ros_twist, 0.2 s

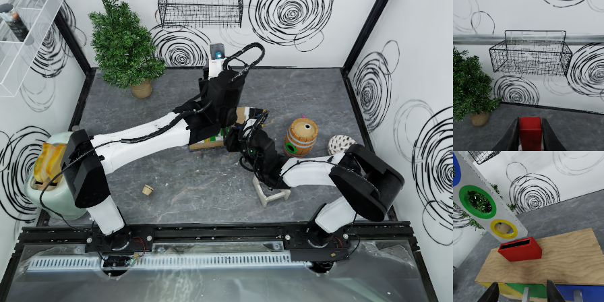R 318 -39 164, 86 46 -22, 30 -81 -50, 49. L 374 9 370, 98 16 -10, 16 -99 3, 22. Camera -199 -8 881, 51 -2 -86, -2 -100 1

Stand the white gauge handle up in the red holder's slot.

right_twist: {linear: {x: 0.000, y: 0.000, z: 0.000}, angular: {x: 0.00, y: 0.00, z: 0.00}}
right_gripper: {position: 0.050}
left_twist: {linear: {x: -0.003, y: -0.001, z: -0.001}, angular: {x: 0.00, y: 0.02, z: -0.02}}
left_gripper: {position: 0.000}
